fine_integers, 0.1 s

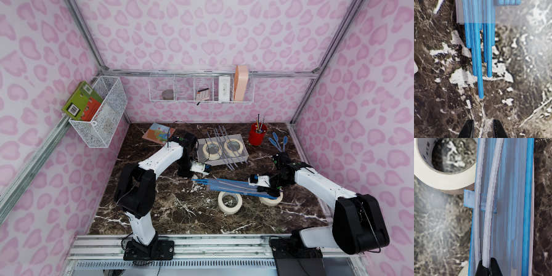R 231 -187 79, 5 47 -88, 100 -9 1, 2. L 302 146 99, -3 -14 -99, -99 16 1, 18. Camera -104 70 871, 64 -1 -77, -1 -100 0
23130,-18708,7854,-20401,-18730,-5206,211,30228,14552,9913,19618,-23001,1329,1790

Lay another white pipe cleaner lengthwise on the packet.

22814,-18551,7787,-20003,-18638,-5329,0,30233,14555,9898,19636,-22993,1308,1836
